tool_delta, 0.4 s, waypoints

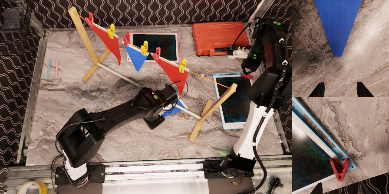R 476 802 460, 14 98 -10, 54 1 84, 47. L 17 816 215, 2 100 1, 60 0 -80, 45. Camera 866, -1 93 37, 100 1 0

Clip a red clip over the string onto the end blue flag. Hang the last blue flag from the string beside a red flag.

R507500535499480499501 L542496534500501504499
